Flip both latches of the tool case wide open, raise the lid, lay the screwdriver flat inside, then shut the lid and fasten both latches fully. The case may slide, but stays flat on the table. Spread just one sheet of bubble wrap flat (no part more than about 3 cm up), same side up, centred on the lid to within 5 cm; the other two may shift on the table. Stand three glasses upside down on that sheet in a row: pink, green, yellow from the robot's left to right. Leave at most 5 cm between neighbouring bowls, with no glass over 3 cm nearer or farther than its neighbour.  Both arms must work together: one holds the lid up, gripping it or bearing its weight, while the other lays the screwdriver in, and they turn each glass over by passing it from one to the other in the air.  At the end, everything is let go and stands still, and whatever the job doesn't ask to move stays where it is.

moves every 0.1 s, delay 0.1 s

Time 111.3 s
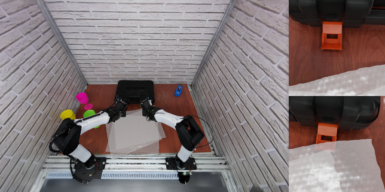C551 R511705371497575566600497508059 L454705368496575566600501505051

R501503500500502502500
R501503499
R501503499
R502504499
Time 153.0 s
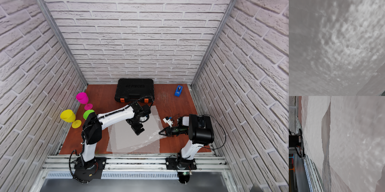C551 R530714323408538498537592515002 L485705327490599493563501422094

L500502500
L500503500
L500503500
L500503500
L500503500
L500503500
L500503500
L499503500
L500503500
L500503500
L500502500
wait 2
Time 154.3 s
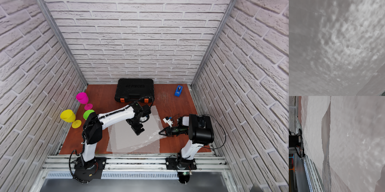C551 R530715324408538498537592515002 L485705327490599493563501422094

hold
L499494501
L497489502500499500500
R500498502502500501499 L494481512502496497500
R500496504503501502499 L489476522504493495500
R499491511507502505499 L479474540508487491500
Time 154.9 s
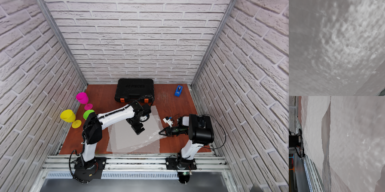C551 R530714324408538498537592515002 L485703328491599493564501423094

R499486516511504507499 L470472554511482488500
R499481522515506509499 L460468565515479485500
R499478524517508509499 L454469568518478484500
R500476523517511508499 L447470565519477485500
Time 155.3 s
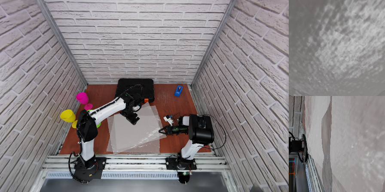C551 R530713327406534502534592519002 L476698342499600499576500435094

R500476519516513507499 L444470563520478486500
R501478516513514507499 L440468559522479488500
R501480517512514507499 L436465556523479490500
R501482525510514506499 L432463549524480492500
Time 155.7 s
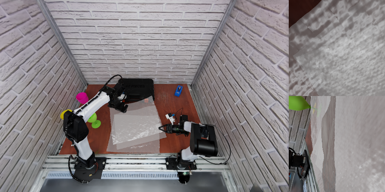C551 R530707332406527519532590529002 L453691363508598518593499464094

R500483531509513506499 L429462545525480493500
R498483545508511504499 L425461537526480495500
R495484555508509502499 L422460533526480497500
R493485564506509500499 L420459526527480499500
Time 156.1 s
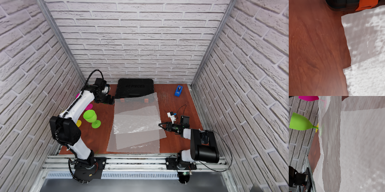C551 R529705339407521531529592527002 L427683375505593538599499490094

R493482573507509499499 L418460522528481501500
R493479575506509499499 L417464514527481503500
R493482572504508500499 L417466510527481505500
R492487566499506501499 L427476504525483506500
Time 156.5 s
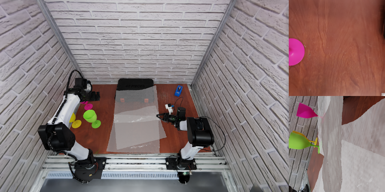C551 R526702359408520535529592525002 L400677378493584554599498515094

R492490561495505502499 L436485500524486507500
R491492559492503503499 L454494499519490507500
R491494556490502504499 L467496501516494506500
R492497553488502504499 L481491505514498506500
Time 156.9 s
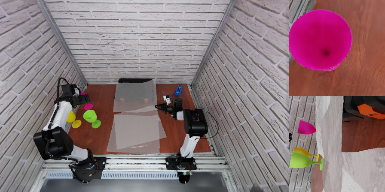C551 R524699379408519535527594519002 L380680374480577561594499533094

R492499549487501505499 L488487506512500505500
R493501544488501505499 L494482507511501505500
R493504541489500506499 L494480506510501505500
R494507532491500505499 L495481505509501504500
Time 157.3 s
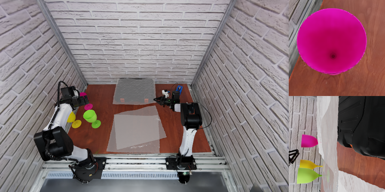C551 R522700395408519534522597507002 L378683375478574563594498535094

R495509526493500505499 L495482504508501504500
R496508517496500504499 L496482503508501504500
R496508512 L495482503508501504500
R496504508 L496484503507500504500
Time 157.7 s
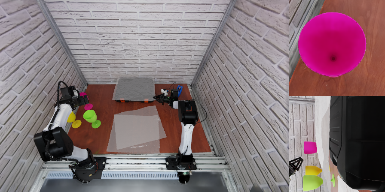C551 R522704403407518532518598497002 L378681375477573565594499534094

R496501506 L497489503505500502500
R497500504 L499496502
R497499503
R497499503 L500502500
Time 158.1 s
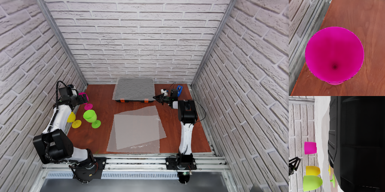C551 R522705404407517532517599497002 L377678376476568569594499534094

R497500503 L500502500
R497500503
R497500503
R498499503
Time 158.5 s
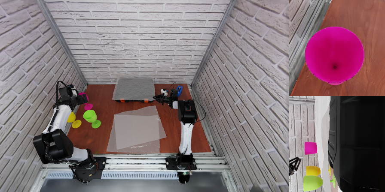C551 R522705404407516532516599498002 L377678376476568569594499534094

R498498502
R499498502
R500498502
R501499502
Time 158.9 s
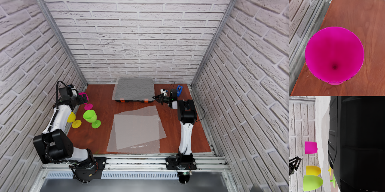C551 R521705404407516532516599498002 L377678376476568569594499534094

R501499502
R501499502
R501499501
hold
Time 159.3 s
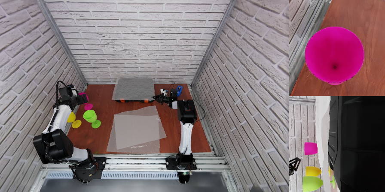C551 R521705404407516532516599498002 L377678376476568569594499534094

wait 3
R501499500500500499524 L498506505
R501499500500500499524 L496510511
R502498500500501500517 L491517521
R504500499 L487520529
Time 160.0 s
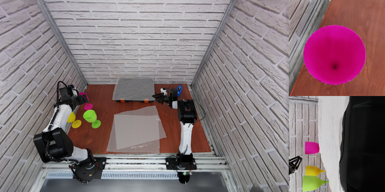C551 R521704405407515532516599501024 L376681377476570568594499534094

R513497497498505500500 L486520534
R521493495499509500500 L486514537504500502500
R528486490499515500500 L487507538506501503500
R534475489500520500500 L487503538507501503500
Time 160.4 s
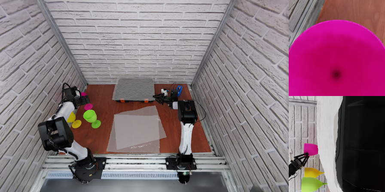C551 R523705404408516536517598499024 L373693384477574564594499535094

R529456485502526501500 L490498530507501503500
R522442482504530501500 L492493523506501503500
R504439486501529500500 L495487516506501503500
R488442493498526500500 L496484513506501503500
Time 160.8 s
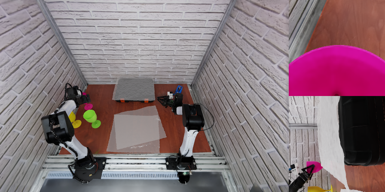C551 R531698397420519557518598491024 L371697391477572565594498534094

R462449500494522499500 L497487510505501503500
R448462499488521499500 L497488508504501502500
R441469494486522499500 L497489508503501502500
R442466490488524499500 L498490507503500502500
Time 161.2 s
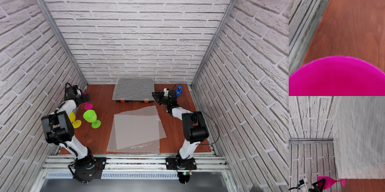C551 R515681394430522568518598487024 L370696392477571567594498534094

R449461478491525499500 L498491506502500502500
R454456471493526499500 L499495504
R464453461495526500500 L500498502
R471451455497526500500
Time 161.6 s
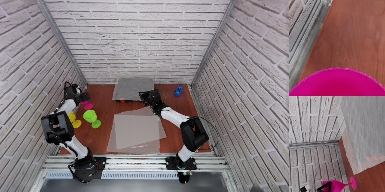C551 R493671386439529574518596478024 L370693393476569569594499534094

R484455452499524501500 L500502500
R493456454500522501500 L500502500
R504462460501519502500
R508463465501517502500
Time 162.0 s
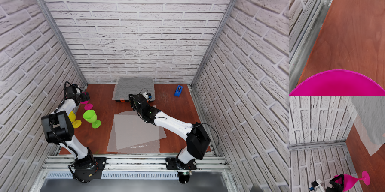C551 R476656367451529582515596475024 L370694394476569569594499534094

R511470474501513503500
R510475481501509503500
R512483490501507502500
R512487496500506502500
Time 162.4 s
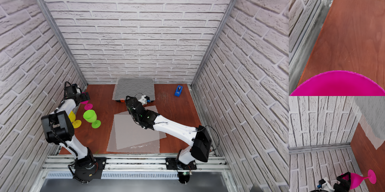C551 R475649358458528586513596476024 L369693394476569569594499534094

R510487498501504503500
R509487498501503503500
R508487498501502503500
R507487497501502504500
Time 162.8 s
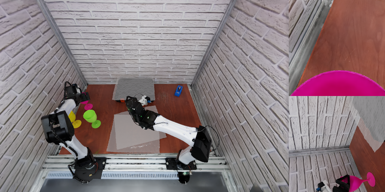C551 R476649358460528587513596475024 L369693394476569569594499534094

R506488498501502503500
R504491498501501503500
R501496499
hold
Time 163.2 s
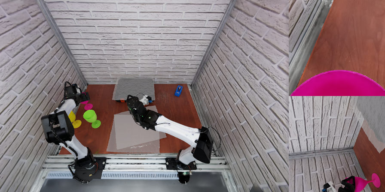C551 R477646358461526588510597476024 L369694394476569568594499534094

hold
hold
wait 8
L500500500500500500482
L500500500500500500482
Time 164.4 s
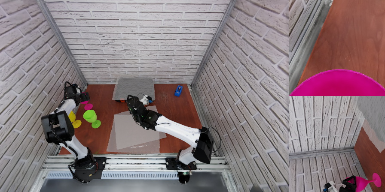C551 R478646357461526588509597476024 L369694394476569568594499534090

L500500500500500500490
hold
R500502500
R500502500
R500502500 L500500499500500500506
R500502500
R500502500
R500502500
R500502500
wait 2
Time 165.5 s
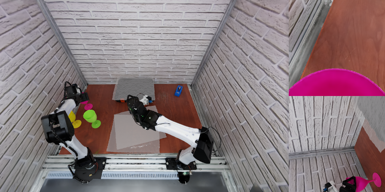C551 R477646357461526588509597476024 L369694394476569568594499534079

hold
hold
R500500500500501499540 L500495498
R500500500500500499540 L501490497499500499500
R500500500500500499540 L502474497
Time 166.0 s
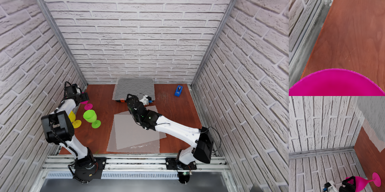C551 R477646357461526588509597476053 L369694393476569568594499534079

R500500500500500499522 L502459497
R500500500500501500513 L509444497505499497500
L516437494509497495500
L533438486513495488500
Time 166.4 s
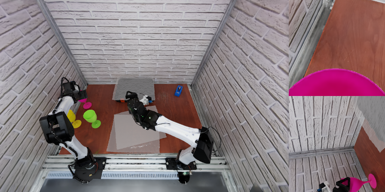C551 R477646357461526588510597476084 L370685393476570567594498535079

L547440483516493483500
L563444480519492475500
L571451476521491468500
L578464476520491460500
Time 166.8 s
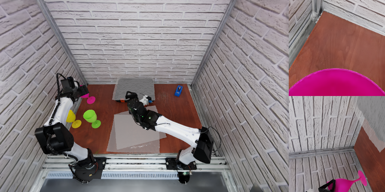C551 R477646357461526588510597476084 L384666388481561577590479539079

L581470479520491453500
L582474484520493448500
L581474487520494444500
L577474487517496442500
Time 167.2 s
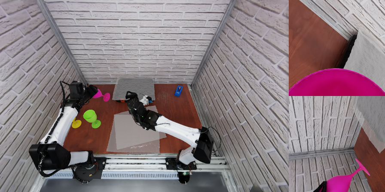C551 R478646357461526589510597476084 L411659380500552585570439537079

L574473486515498441500
L566472482511500444500
L560473479509502447500
L548473479507502455500
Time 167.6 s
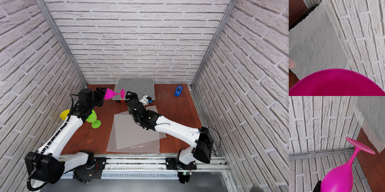C551 R477646357462526589510597476084 L434657374522539590530410532079

L540476478505503461500
L528480484504503472500
L520484488504503480500
L511487494504502487500
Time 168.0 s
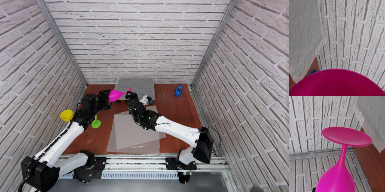C551 R477646357461526589509597476084 L446654368535528589500405530079

L507489497504501492500
L505488498504501494500
L505488498505501496500
L505488498505502496500
